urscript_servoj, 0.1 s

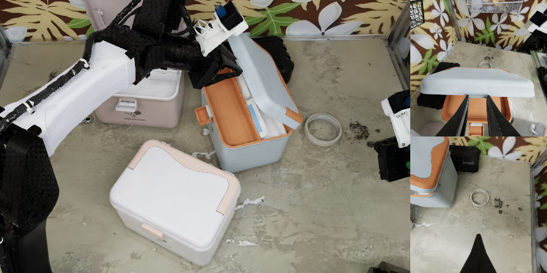R joints -24 54 42 -40 -26 -28, 265 -331 169, 67 19 -72, 26 -97 -1, 0. L joints -31 111 101 -28 36 24, 403 -53 254, 22 -82 -52, -96 -27 1, 31. Camera -98 16 789, 54 -2 -84, -3 -100 0
servoj([-0.4153, 0.9341, 0.7284, -0.7008, -0.4581, -0.4921]) # right
rq_move(255) # right
servoj([-0.5407, 1.9398, 1.7571, -0.4834, 0.6334, 0.4247]) # left
rq_move(174) # left

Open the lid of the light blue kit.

servoj([-0.5407, 1.9399, 1.7572, -0.4825, 0.6342, 0.4243]) # left
rq_move(185) # left
